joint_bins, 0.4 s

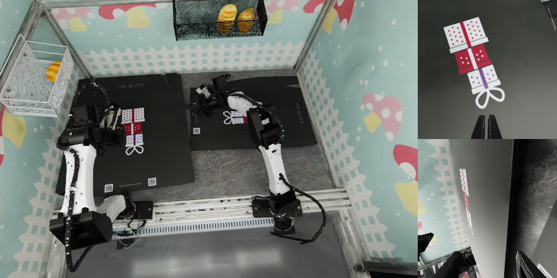R joints 24 138 104 -21 -60 40, 438 51 83, -10 91 -41, 3 -41 -91, 56. L joints 11 59 59 -61 14 23, 249 317 198, 51 -13 -85, -23 -97 1, 0. Camera -166 -7 965, 46 -2 -89, -2 -100 1

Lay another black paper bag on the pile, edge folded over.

129 133 127 135 127 129 156 128 128 128 128 128 128 1
